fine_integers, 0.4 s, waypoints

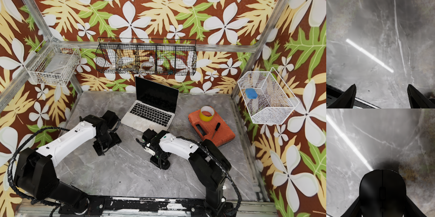R 215 -59 35, -1 -1 -100, 84 -55 -1, 57. L 248 205 103, -1 0 -100, 64 -77 -1, 79. Camera -88 -75 888, 61 1 -79, 3 -100 0
21508,-5908,3550,27638,14920,-239,5673,24785,20511,10281,-29471,-10673,102,7860

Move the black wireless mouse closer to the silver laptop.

21834,-1892,4236,29244,11489,-90,5002,24781,20508,10280,-29471,-10673,103,7782
